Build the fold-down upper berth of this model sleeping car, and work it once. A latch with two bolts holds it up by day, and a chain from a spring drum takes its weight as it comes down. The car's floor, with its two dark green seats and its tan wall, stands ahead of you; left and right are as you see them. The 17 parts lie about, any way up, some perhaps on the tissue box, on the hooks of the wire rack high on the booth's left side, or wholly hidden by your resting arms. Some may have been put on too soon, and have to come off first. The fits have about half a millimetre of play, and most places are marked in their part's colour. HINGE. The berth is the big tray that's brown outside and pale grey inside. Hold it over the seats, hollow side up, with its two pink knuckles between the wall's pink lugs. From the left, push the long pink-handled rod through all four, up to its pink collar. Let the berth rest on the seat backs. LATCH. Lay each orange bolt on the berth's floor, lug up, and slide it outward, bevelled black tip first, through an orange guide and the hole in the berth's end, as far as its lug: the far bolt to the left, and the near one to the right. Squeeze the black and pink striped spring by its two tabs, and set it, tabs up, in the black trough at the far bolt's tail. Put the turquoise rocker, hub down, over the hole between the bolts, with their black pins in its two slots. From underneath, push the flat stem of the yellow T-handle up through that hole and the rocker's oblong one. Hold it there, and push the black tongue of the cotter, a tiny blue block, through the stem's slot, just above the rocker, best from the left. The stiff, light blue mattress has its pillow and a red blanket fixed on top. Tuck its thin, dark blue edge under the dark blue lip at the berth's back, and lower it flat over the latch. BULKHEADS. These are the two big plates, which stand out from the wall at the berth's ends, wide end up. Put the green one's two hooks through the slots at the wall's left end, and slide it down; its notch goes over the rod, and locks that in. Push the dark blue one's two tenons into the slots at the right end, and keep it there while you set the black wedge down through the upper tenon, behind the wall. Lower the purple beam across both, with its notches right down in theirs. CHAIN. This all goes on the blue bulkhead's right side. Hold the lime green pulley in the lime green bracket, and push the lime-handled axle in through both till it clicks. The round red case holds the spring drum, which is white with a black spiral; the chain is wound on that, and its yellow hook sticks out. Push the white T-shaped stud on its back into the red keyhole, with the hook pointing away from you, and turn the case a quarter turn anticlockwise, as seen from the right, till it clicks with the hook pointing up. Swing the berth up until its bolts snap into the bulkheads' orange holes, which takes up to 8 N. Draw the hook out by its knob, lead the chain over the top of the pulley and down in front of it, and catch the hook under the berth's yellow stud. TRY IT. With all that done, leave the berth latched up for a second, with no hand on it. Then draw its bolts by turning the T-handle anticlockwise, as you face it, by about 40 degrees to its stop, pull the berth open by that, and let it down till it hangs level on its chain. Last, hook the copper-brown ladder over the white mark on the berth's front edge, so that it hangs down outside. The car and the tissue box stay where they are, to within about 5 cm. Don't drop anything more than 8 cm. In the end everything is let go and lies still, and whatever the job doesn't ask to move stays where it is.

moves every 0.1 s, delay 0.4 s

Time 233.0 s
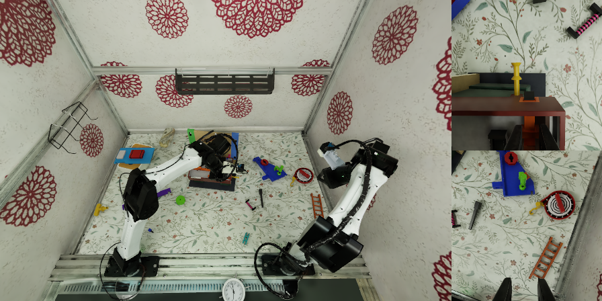C550 R591654352484587547594499535021 L499689374537592511487517402015

L496483496
L497494496
L498496497
L500495499
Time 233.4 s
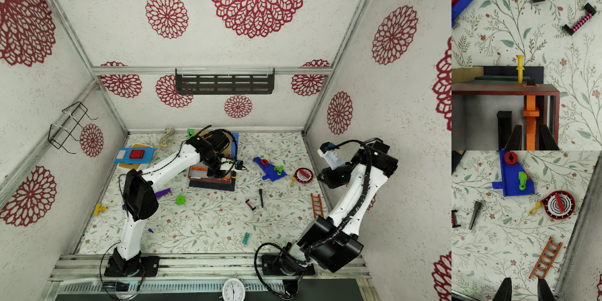C550 R591654352484587547594499535021 L498682373535593512488517402015

L501495500
L501495501
L501494501
L501495501
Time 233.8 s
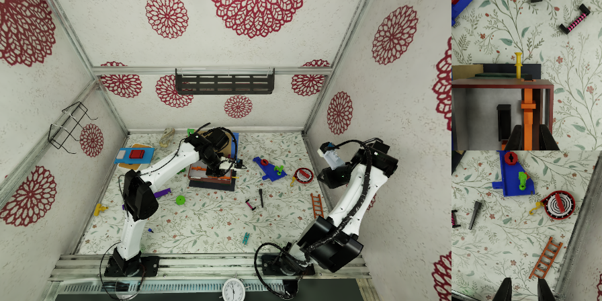C550 R591654352484587547594499535021 L497680372534594510488515402015

L501496500
L500497500
L500497500
L500497500
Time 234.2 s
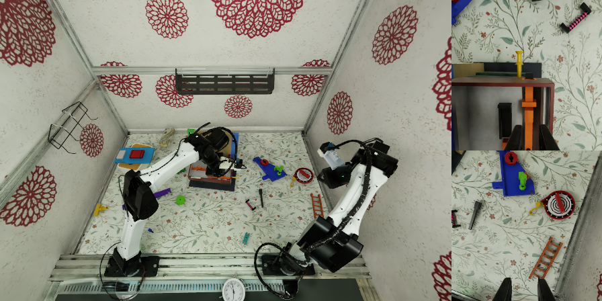C550 R591654352484587547594499535021 L496680373533594511489516402015

L501497500
L501497500
L500498500
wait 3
R490510501495506501540
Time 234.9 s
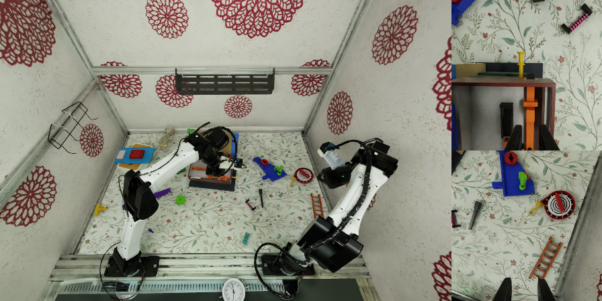C550 R591654352484587547594499535021 L496679373534593512489516402015

R480520502491513503540
R473528502487518504540
R473527501486522503529
R477526502486526502519
R478527503486527502505
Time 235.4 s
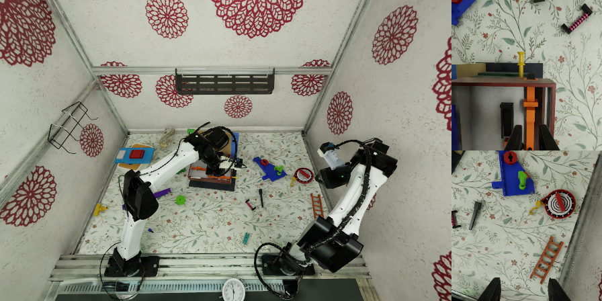C550 R589656352483588545594501533050 L496679373534593512489516402015

R479528503486528502500
R479527503486528501500 L500502500
R478528503486529501500
R477530504486528502500
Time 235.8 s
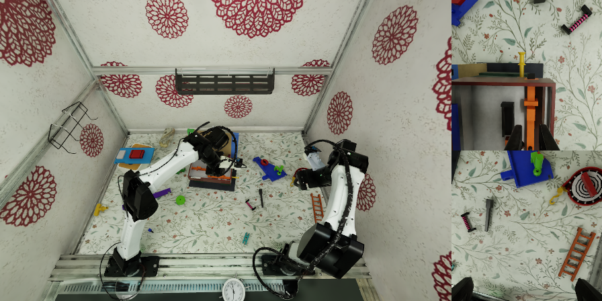C550 R578665352484593533598511518088 L496679373534593512489517402015

R477532504485528502500
R477532505485528502500
R475531505485528502500
R474531505485527502500
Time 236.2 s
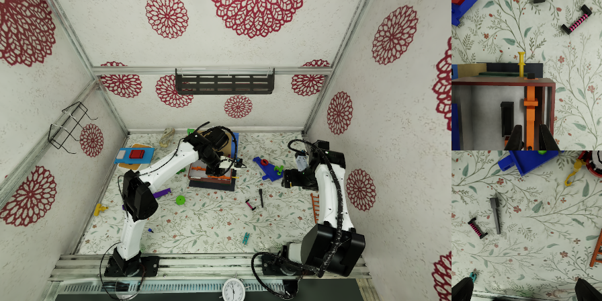C550 R568674353487597521599515495088 L496679373534593512489517402015

R473531504485527502500
R473531504485526502500
R472531503485526502500
R470530503485526503500
